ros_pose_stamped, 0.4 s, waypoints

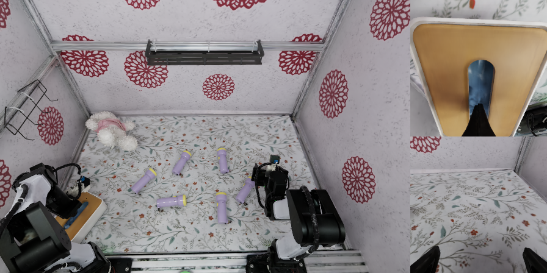R 360 -334 75, 93 -14 -34, -14 -99 1, 94. L 175 433 75, -2 0 -100, -42 -91 1, 0. Camera -139 -42 887, 64 -2 -77, -3 -100 1
right_pose: {position: {x: 0.3601, y: -0.3340, z: 0.0752}, orientation: {x: 0.817, y: -0.056, z: 0.572, w: 0.046}}
right_gripper: {position: 0.0938}
left_pose: {position: {x: 0.1755, y: 0.4331, z: 0.0750}, orientation: {x: 0.976, y: -0.215, z: -0.011, w: 0.004}}
left_gripper: {position: 0.0000}

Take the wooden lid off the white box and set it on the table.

left_pose: {position: {x: 0.1782, y: 0.4320, z: 0.0635}, orientation: {x: 0.974, y: -0.226, z: -0.008, w: 0.000}}
